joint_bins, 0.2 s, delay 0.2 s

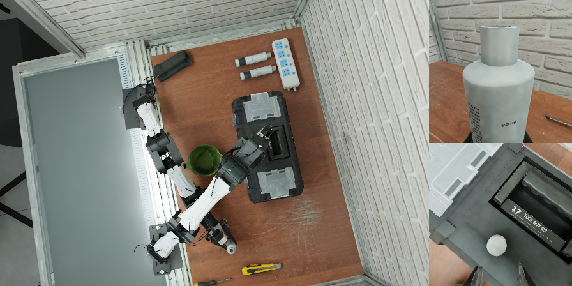R joints 41 128 140 -69 1 0, 410 54 228, 41 36 -84, 66 -75 -1, 33. L joints -69 144 92 50 -15 0, 285 -301 110, 60 -80 -4, -80 -60 0, 34. Camera 260 -65 1332, 1 13 -99, 99 -12 -1

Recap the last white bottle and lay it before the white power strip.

128 128 128 128 128 128 90 128 128 128 128 128 128 0
